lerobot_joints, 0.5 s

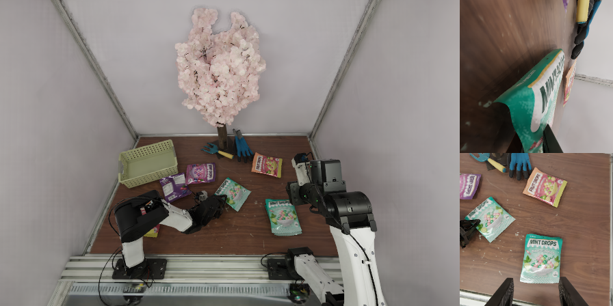R joints 6 52 84 -83 -2 -3, 191 -278 311, 62 11 -78, 16 -99 -1, 46. L joints -57 110 38 41 -22 -102, 297 -26 27, 75 -45 -48, 41 -25 88, 16. Camera -125 -71 871, 65 2 -76, 1 -100 -2
{"right_j1.pos": 6.0, "right_j2.pos": 52.4, "right_j3.pos": 84.2, "right_j4.pos": -82.7, "right_j5.pos": -2.3, "right_j6.pos": -2.5, "right_grip.pos": 50, "left_j1.pos": -56.8, "left_j2.pos": 109.8, "left_j3.pos": 38.1, "left_j4.pos": 40.9, "left_j5.pos": -22.3, "left_j6.pos": -102.4, "left_grip.pos": 17}

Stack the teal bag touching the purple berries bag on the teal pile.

{"right_j1.pos": 6.0, "right_j2.pos": 52.4, "right_j3.pos": 84.2, "right_j4.pos": -82.7, "right_j5.pos": -2.3, "right_j6.pos": -2.5, "right_grip.pos": 50, "left_j1.pos": -57.3, "left_j2.pos": 99.0, "left_j3.pos": 41.1, "left_j4.pos": 26.0, "left_j5.pos": -21.6, "left_j6.pos": -101.8, "left_grip.pos": 0}
